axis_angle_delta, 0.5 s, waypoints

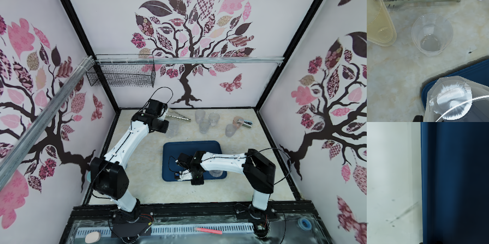R 160 -16 29, 2 -2 -100, 100 3 2, 7. L 392 165 222, 52 -19 -83, -34 -94 0, 8. Camera -132 69 878, 64 -2 -76, -3 -100 1

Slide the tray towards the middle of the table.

right position: -0.8 5.4 -0.2; rotation: 0.36 0.63 -0.68 1.9; gripper: 0.0
left position: 0.0 0.0 0.0; rotation: 0.85 0.52 -0.09 0.1; gripper: 0.0
